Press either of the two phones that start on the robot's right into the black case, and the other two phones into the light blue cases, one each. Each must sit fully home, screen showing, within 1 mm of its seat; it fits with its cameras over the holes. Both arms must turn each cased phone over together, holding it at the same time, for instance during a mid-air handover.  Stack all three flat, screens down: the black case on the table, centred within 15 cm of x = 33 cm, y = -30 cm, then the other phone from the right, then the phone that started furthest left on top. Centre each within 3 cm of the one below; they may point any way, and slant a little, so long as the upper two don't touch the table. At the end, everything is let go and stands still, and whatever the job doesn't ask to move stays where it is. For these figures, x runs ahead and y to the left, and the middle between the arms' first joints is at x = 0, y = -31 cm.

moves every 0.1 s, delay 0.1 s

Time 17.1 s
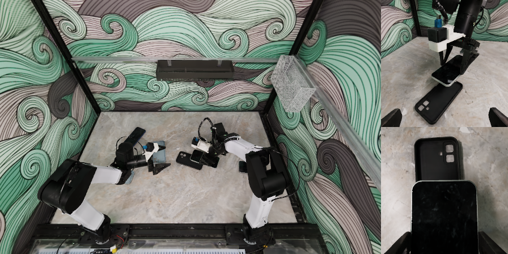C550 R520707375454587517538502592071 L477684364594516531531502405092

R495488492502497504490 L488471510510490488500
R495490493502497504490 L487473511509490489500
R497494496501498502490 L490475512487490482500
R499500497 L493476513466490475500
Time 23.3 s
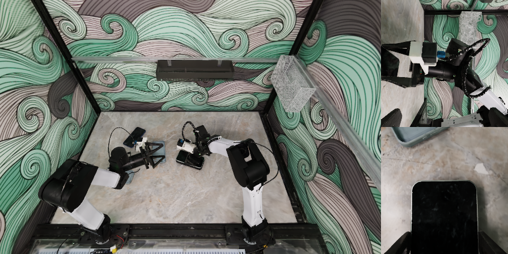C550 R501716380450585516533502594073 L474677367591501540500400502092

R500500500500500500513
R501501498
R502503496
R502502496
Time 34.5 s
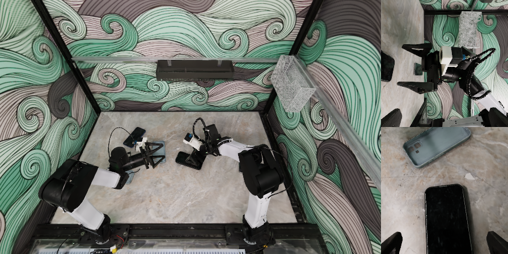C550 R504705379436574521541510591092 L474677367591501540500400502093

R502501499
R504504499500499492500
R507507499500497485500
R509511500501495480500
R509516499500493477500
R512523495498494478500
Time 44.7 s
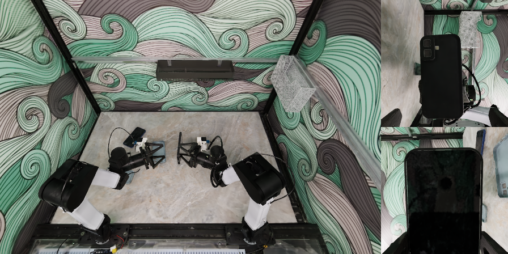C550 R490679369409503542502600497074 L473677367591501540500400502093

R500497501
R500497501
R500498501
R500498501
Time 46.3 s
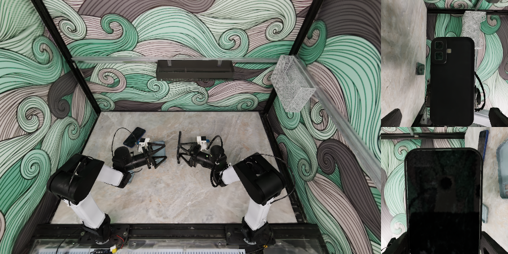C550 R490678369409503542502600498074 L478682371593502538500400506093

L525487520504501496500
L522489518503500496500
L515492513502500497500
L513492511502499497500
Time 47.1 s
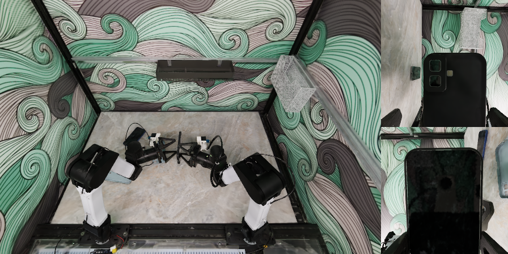C550 R490679369409503542502600498074 L488680377593498536496400504093

L510493508
L510494507
L512495507
L510496506
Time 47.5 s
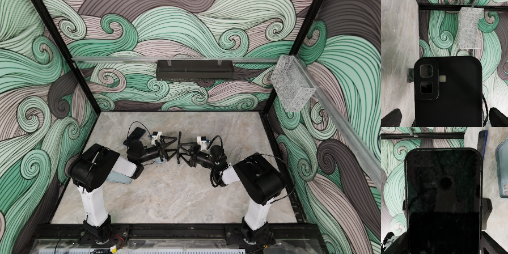C550 R490679369409503542502600498074 L490679378593497536496400502093

L507497506
L504499505
L504498505
L504498505
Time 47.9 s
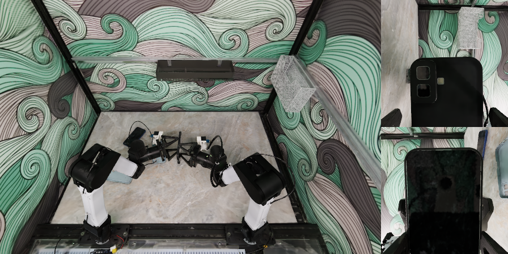C550 R490679369409503542502600498074 L491679378593497536496400502093

L504498505499500499463
L503498504499500499463
L502499502499500500481
L501499501499500500483
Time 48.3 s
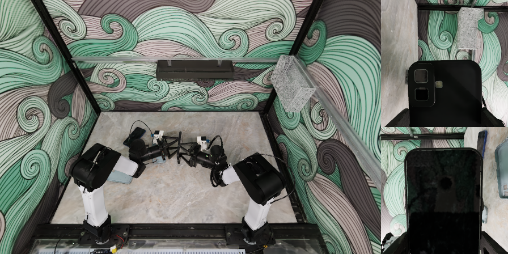C550 R490679370409503542503600498074 L491678379593496536495400502074

L501499501499500500483
L501499501499500500483
hold
hold
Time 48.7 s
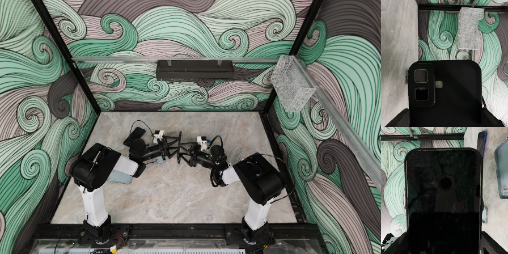C550 R490679370410503543502600497074 L491678379593497536495400503074

hold
hold
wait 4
R499500499500499500519
R499500499500499500519
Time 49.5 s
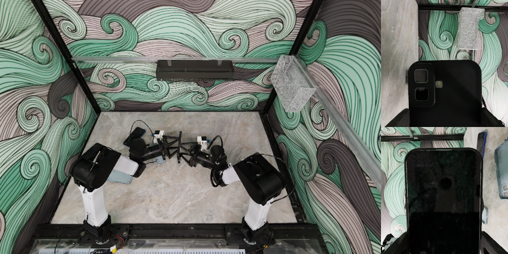C550 R490679370410503543502600497077 L492679379593497536496400504074

R499500499500499500516
R501503499 L499494499504500499490
R501503499 L500494498505501499490
R500503499 L499494498505501499490
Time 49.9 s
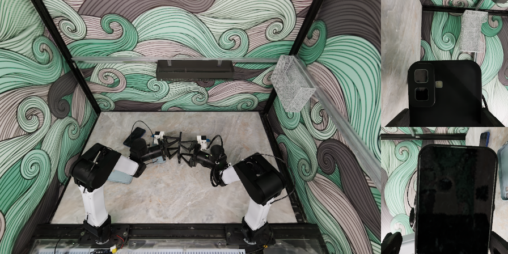C550 R490678370409502542502600499092 L492680380593499537496400507074

R501503499 L499494498504501499490
R501503499 L500494498504501499490
R515503496 L500494498504501499490
R530504493 L500495499504501499490
R529505492 L499497499
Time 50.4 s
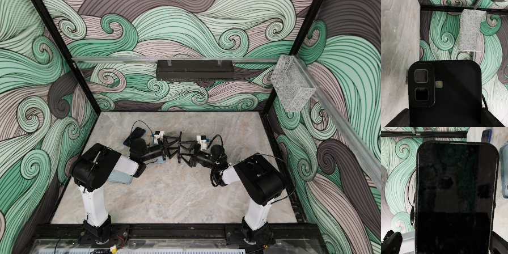C550 R492676369409501541502600500092 L492679379593497536495400504074

R534507491497501499500 L489500500
R535510488496500499500 L480502501
R529513489495500499500 L482503500
R528512492499495493500 L488508498499499508490
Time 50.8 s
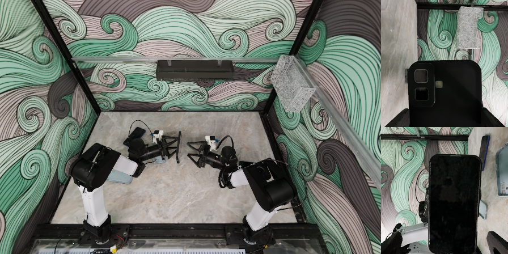C550 R503675367410500543501600501092 L488679380593496536495400503074

R526511494502489488500 L498511494500499516490
R532513495504485483500 L501515492500499522490
R532515496505483481500 L502520491499499526490
R530522492503481480500 L503529493497498529490
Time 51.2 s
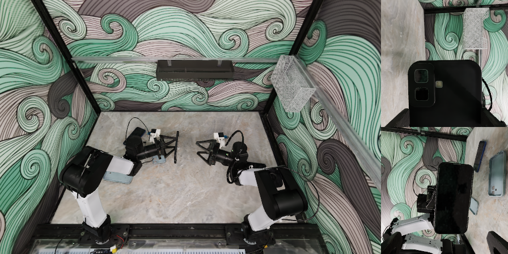C550 R513671369407506536512598514092 L488678378593508537509400497074

R530528487501480479500 L502533495496497530490
R531532483499480479500 L501532496497497531490
R533532480499480479500 L499530495497497531490
R537531479499479479500 L498528494498497531490
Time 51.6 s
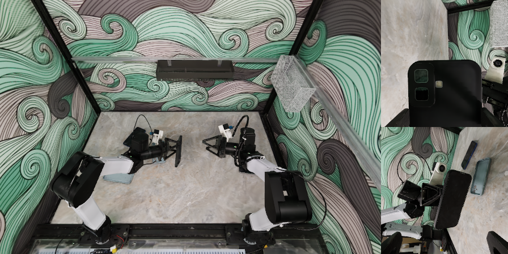C550 R521671371405520525527592529092 L490686377586532539536407498074

R542533478499478478500 L497527492498497530490
R546532474499476477500 L496526492498497530490
R549528471500474476500 L495524492498497530490
R551525469501473474500 L494522493499497530490
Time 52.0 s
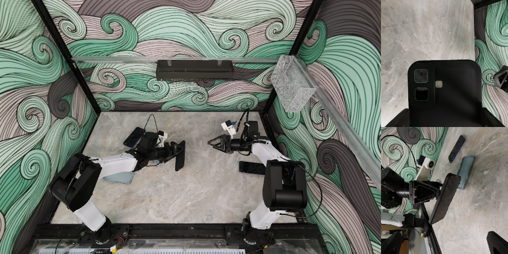C550 R530675374408534519539583540092 L492693375574554540560420497074

R552523466501472474500 L493522493499497531490
R548523463500472475500 L492525493499496531490
R542522460498473478500 L491529492498496532490
R532522460496476482500 L489535492497496533490
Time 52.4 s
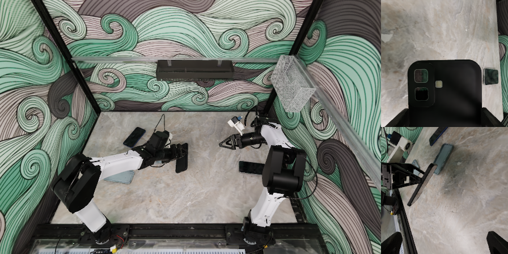C550 R546678375418557511550561562092 L494695374559568543577436494074

R528521464495480484500 L487537491496495534490
R529520470495482485500 L486535491497495534490
R530519474496484485500 L485532491498495534490
R532520476495484484500 L484531491498495533490
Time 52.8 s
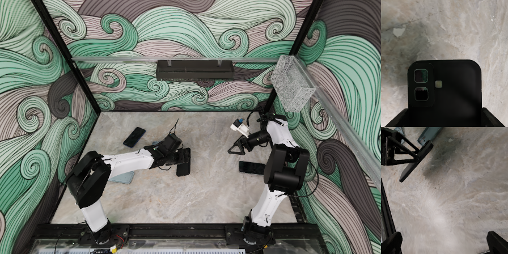C550 R556681372430571506549542577092 L496702372539581544591459494074

R533521476494484484500 L482531492498495533490
R535522476492484483500 L479534492497495531490
R536523475491484483500 L477536492496495530490
R536524474490484482500 L476539492494495526490
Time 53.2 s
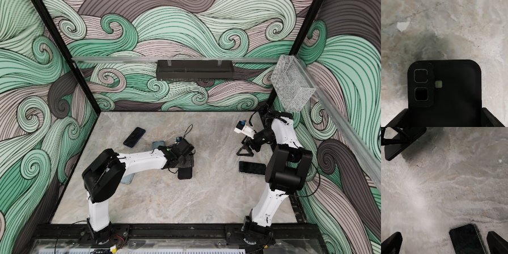C550 R567683373446584506544523587092 L497710371520587545598480495074

R536524474489484482500 L476540493494496523490
R537525475490483482500 L477530493494496518490
R538526477492483483500 L478518493496496514490
R527523476490488489500 L480508494497497511490
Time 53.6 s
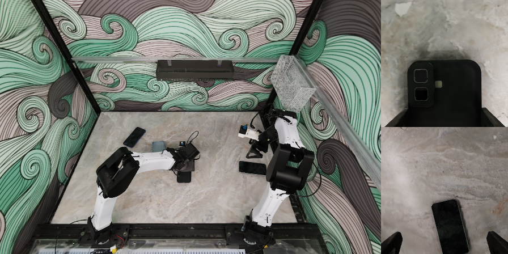C550 R578686373464593505534509594092 L496718371510590542599490496074

R524523476490489490500 L480508493497497511490
R520523475490490491500 L481508493497497511490
R519524474490490491500 L480508493497497511490
R513521473488493495500 L482508493497497509490
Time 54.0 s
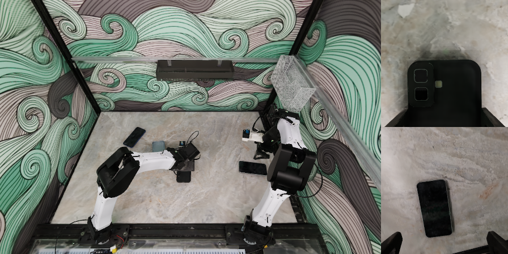C550 R586690374476597506525500597092 L495718371507590543600493497074

R510517473489494496500 L485508492496498508490
R508515473490495497500 L489506493497498505490
R507516472489495497500 L492505494497499504490
R507514472489496497500 L495504496498500502490
